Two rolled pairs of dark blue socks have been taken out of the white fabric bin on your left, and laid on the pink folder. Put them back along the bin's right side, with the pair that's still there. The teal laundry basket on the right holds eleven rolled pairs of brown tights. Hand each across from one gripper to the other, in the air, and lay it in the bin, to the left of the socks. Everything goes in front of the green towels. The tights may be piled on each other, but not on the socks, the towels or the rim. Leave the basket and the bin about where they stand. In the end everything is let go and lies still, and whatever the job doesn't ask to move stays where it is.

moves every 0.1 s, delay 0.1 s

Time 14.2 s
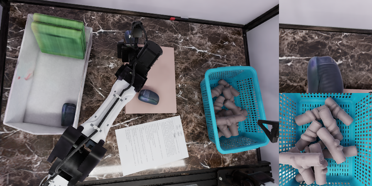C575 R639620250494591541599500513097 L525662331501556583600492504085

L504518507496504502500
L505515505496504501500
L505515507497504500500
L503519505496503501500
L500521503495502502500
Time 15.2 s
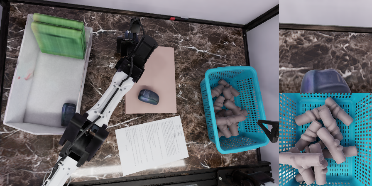C575 R639620250494591541599500513097 L526670338501556583600494503085

L501511498496502500500
L501510496496502500500
L502508495496503500500
L502507495496503500500
L502507495496503500500
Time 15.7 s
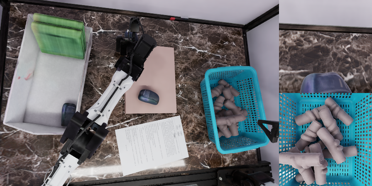C575 R639620250494591541599500513097 L526671339502557582600493503085

L501507495496502501500
L500506496497501501500
L500504497
L500502499
hold
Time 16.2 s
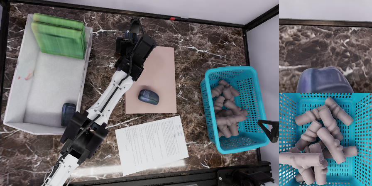C575 R639620250494591541599500513097 L526672338503560580600494501085

hold
hold
hold
L500499501501500500460
L500499501501500500460
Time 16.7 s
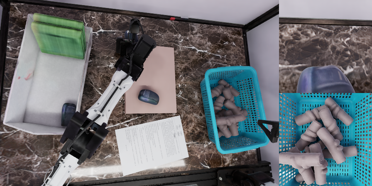C575 R639620250494591541599500513097 L526673337503560580600494501072

L500499500501500500460
L501499500501500500460
L500499500501500500460
L500499500501500500460
L500499500501500500460
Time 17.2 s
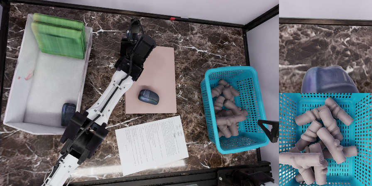C575 R639620250494591541599500513097 L526673338503560580600494501046

hold
hold
hold
hold
L498484495
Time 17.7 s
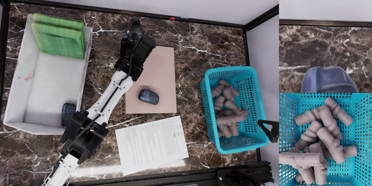C575 R639620250494591541599500513097 L526673338503558581600494501046

L496469491
L489449483
L483430477
L487432483
L483423482502500497490
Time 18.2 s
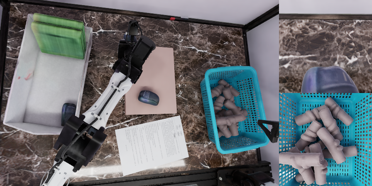C575 R639620250494591541599500513097 L522665331501563578600498501046

L477426479500501498490
L463438466494502501490
L456439461492503501490
L457444464492504501490
L462453466492504500490
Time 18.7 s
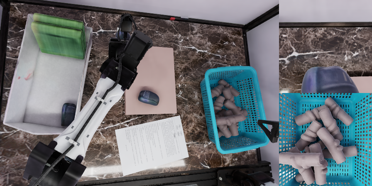C575 R639620250494591541599500513097 L510644320501567574600498500046

L468464468492505501490
L479480474492505501490
L478485473491505501490
L475484472491505500490
L468481467491505501490
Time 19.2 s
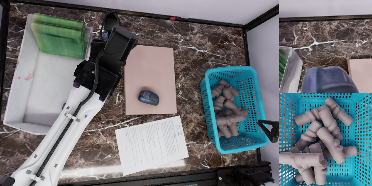C575 R639620250494591541599500513097 L499637311502574567600500497046

L474477474494504500490
L475476474495504499490
L475482472494505499490
L470490466492505500490
L475490472493504500490
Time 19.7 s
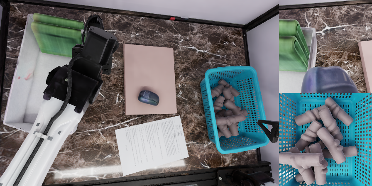C575 R639620250494591541599500513097 L488633301502580560600502494046

L475491473494504499490
L476494472495505498490
L473501468493505499490
L477499474495504499490
L482496479497504498490
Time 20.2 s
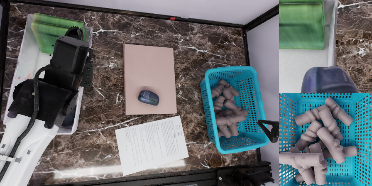C575 R639620250494591541599500513097 L475634291501585553600503493046

L488497482498504498490
L489499482498504498490
L490497486499503498490
L492495488500503497490
L495494491500503497490
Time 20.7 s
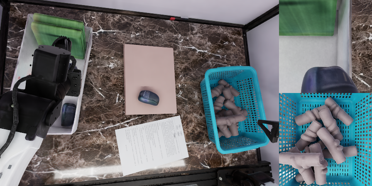C575 R639620250494591541599500513097 L470637285502587549600503491046

L496494493501502497490
L497494494501502497490
L497495494501502497490
L497493495501502497490
L499492497502502497490
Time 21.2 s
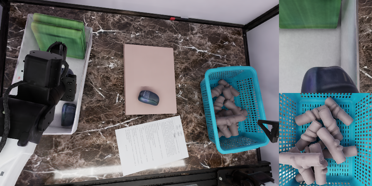C575 R639620250494591541599500513097 L467638281503588547599502490046

L501491499502502497490
L503491500502502497490
L503490501502501497490
L503490501502501498490
L503490501502501498490
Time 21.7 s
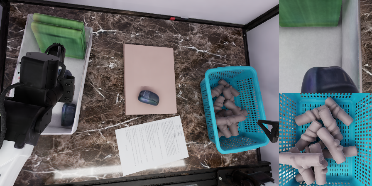C575 R639620250494591541599500513097 L466638281503588547599502489046

L503491501502501498490
L502491502502501498490
L501493502
L500495502
L500496502
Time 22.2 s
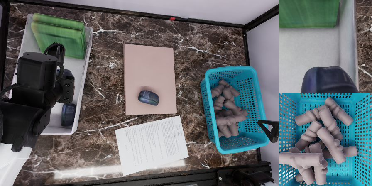C575 R639620250494591541599500513097 L467637281505587548599500488046

L501496502
L500498501
L500500500
hold
hold
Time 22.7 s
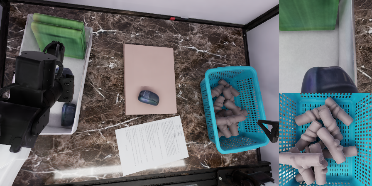C575 R639620250494591541599500513097 L467636281506587549599500488046

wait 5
L501514507504500497490
L503526515508501493490
L504537523513502489490
L505540530518503485490
L507522530518503487490
L509518534522504486490
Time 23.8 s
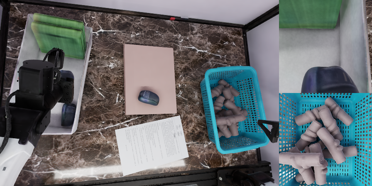C575 R639620250494591541599500513097 L466650283513583555599492488046

L511518538524505485490
L511531538525506484490
L509538536523507485490
L510528532521506487490
L511516530519505490490
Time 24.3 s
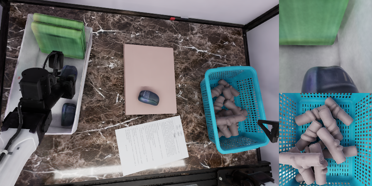C575 R639620250494591541599500513097 L467664292527568568596481482046

L511506527517504492490
L509505523514503494490
L507511516509502495490
L505513511506502495490
L504513508505501496490
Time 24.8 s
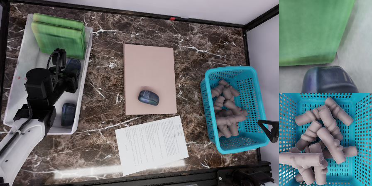C575 R639620250494591541599500513097 L469667299532557576595479476046

L504512507504501496490
L503512506503501496490
L503513505503501496490
L503513505502501496490
L502510505502500496490
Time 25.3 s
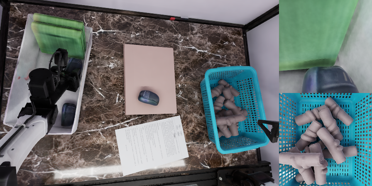C575 R639620250494591541599500513097 L470670301533555577594479474046

L501507504502500497490
L501504503502500497490
L501503503502500497490
L501504502502500497490
L501504502502500497490
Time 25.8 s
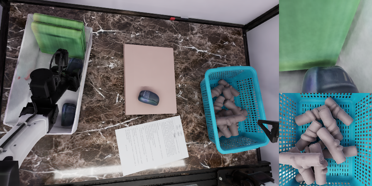C575 R639620250494591541599500513097 L470671301534554577594478474046

L501505501
L501504500
L501502499
L500502498
L500503498
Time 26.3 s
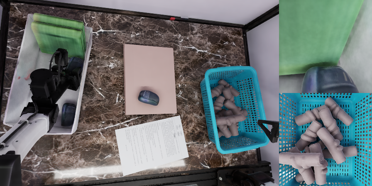C575 R639620250494591541599500513097 L470671302535551578594477473046

L500503498
L500502499
L499502499
L499502499
L500502499
L500502499
L500502499
L500502499499500500519
L500502499499500500519
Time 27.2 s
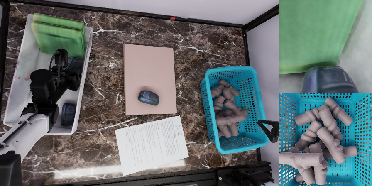C575 R639620250494591541599500513097 L470671302535552578593476473046

L499502499499500500518
L500502499
L500502499
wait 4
L496489490499502501500
L492477481499504502500
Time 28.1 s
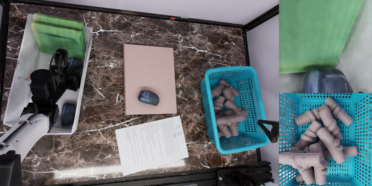C575 R639620250494591541599500513097 L470672302535552578593476474063

L489460470499511506500
L489440466501518509500
L495434465503524511500
L501441461501527512500
L510452462498529512500
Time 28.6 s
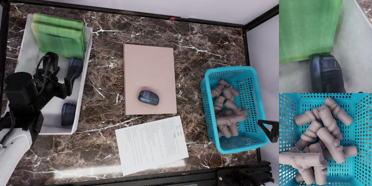C575 R639620250494591541599500513097 L465655291542556572590483461063

L516457462497530512500
L524460464497530512500
L530462464498530512500
L538468468498530511500
L545473471499531511500
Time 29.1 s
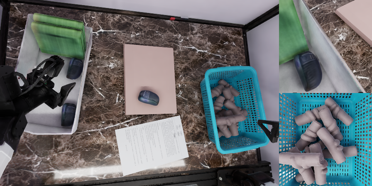C575 R639620250494591541599500513097 L470643282553565555576492436063

L550480476499531510500
L550486481499530510500
L548496486498529510500
L547502488497528511500
L545503490498528511500
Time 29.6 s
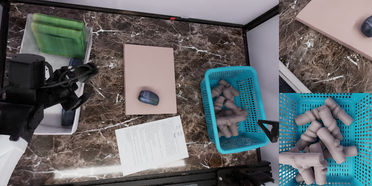C575 R639620250494591541599500513097 L489638278561572533549498413063

L544503493499527511500
L543504494500527511500
L543507494500527511500
L529505493500520509500
L528506492500519509500
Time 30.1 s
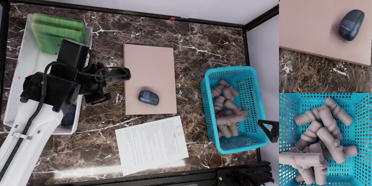C575 R639620250494591541599500513097 L507642279562578512520500402063

L529507492500520509500
L526503495501517508500
L533508492501519508500
L531510488499519508500
L530507492500518507500
